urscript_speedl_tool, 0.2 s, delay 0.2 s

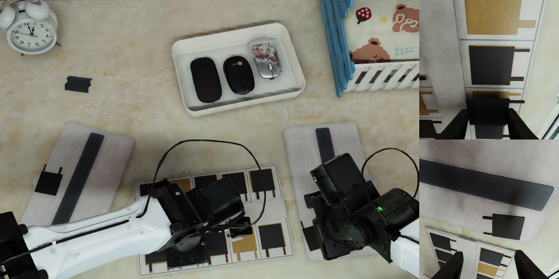R 207 806 175, -11 98 19, 27 21 -94, 57. L -34 835 144, 4 100 2, 14 1 -99, 43. Camera 868, 1 92 39, 100 -1 0

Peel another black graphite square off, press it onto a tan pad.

speedl(in_tool([0.000, 0.000, 0.000, 0.00, 0.00, 0.00]), a=5) # right
rq_move(85) # right
speedl(in_tool([-0.006, 0.002, 0.013, -0.02, -0.05, -0.01]), a=5) # left
rq_move(149) # left
